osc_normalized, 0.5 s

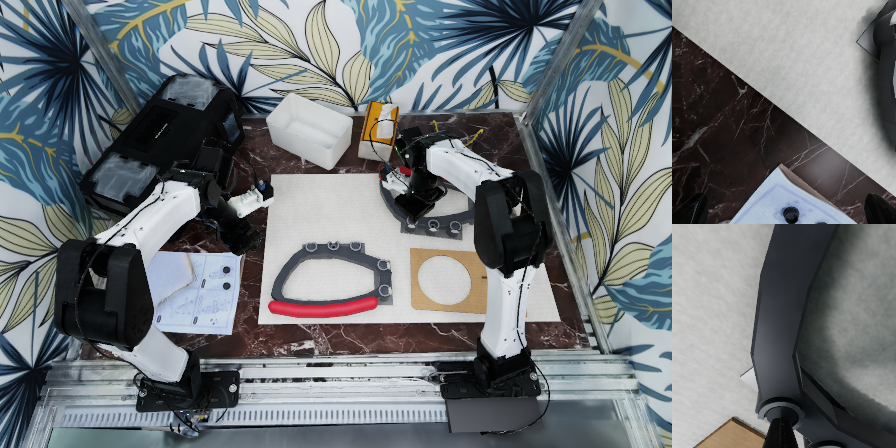R 371 -196 54, -4 -1 -100, 63 -77 -1, 0. L 321 203 97, 15 -22 -96, -81 -59 1, 92. Camera -114 6 887, 49 -1 -87, -4 -100 -1

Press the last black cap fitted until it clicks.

[-0.037, -0.231, 0.152, 0.043, -0.060, -0.090, -0.13, 0.000, 0.000, 0.000, 0.000, 0.000, 0.000, -0.99]
